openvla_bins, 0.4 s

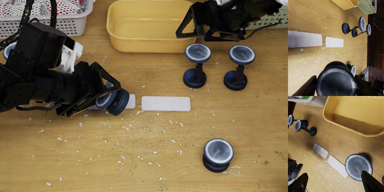R 112 -132 830, -64 27 72, 74 -2 67, 88. L -79 -5 772, 66 10 75, 70 -46 -55, 61. Camera 726, 0 -63 -78

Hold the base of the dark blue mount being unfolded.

120 128 112 108 103 173 255 137 92 128 121 168 86 59
